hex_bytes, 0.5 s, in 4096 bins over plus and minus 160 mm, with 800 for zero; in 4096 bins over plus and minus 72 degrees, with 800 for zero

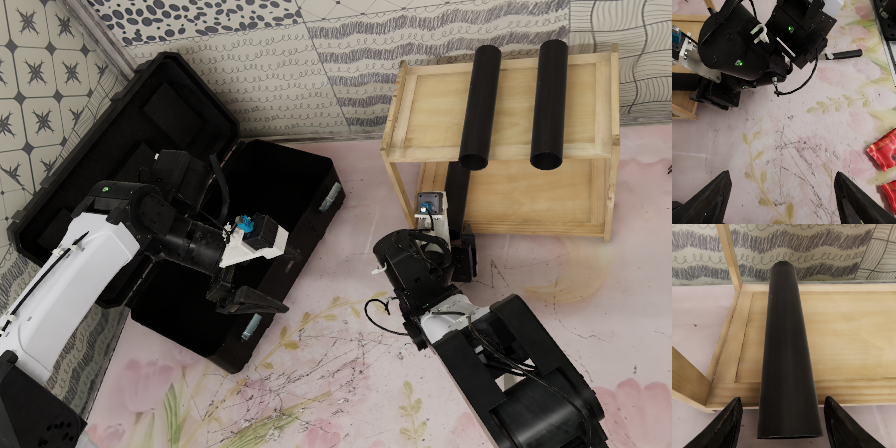R -74 826 529, 23 43 88, 97 -2 -24, 63. L -281 660 389, 69 71 -15, -20 -1 -98, 76. Camera 866, -25 79 56, 95 30 0

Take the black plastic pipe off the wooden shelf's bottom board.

8197FB856800800800558800800800800800800318
